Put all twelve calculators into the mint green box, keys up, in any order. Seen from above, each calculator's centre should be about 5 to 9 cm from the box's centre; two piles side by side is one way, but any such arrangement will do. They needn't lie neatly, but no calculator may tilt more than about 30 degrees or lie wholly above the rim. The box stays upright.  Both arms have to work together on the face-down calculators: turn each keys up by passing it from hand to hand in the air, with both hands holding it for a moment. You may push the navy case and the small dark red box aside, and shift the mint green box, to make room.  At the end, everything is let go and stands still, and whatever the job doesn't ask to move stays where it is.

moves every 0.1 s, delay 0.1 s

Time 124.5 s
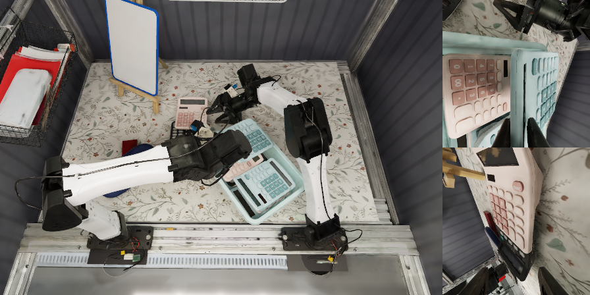C563 R491699385416553488555583486048 L510666335535574558565436542015

L499498500
hold
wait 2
R494501503504498503500 L500507498
R488502506507495506500 L499513498498501500490
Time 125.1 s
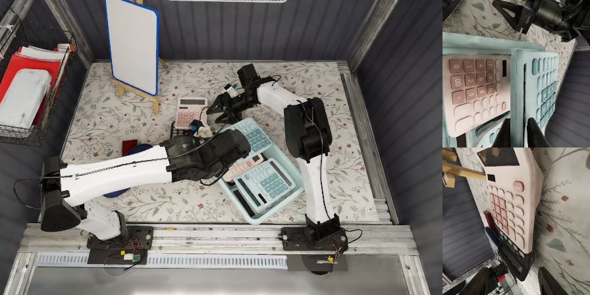C563 R491699385416553488554583487049 L509665335535573558564436542015

R480512504507492509500 L498526497497500499490
R473520501505491511500 L498535497496500498490
R471527491501492508500 L501534497496501497490
R471527485499494506500 L504528499497500496490
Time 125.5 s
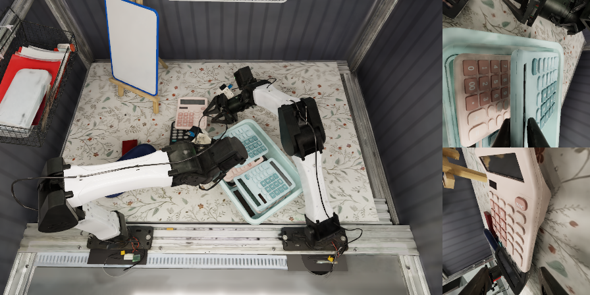C563 R487705387414548486550587494049 L507674333533576557566439543015

R479513488499497504500 L507513501499500494490
R488502493499499503500 L505506501499501496490
R497498497 L503503500
R501498499498501500500 L502502500
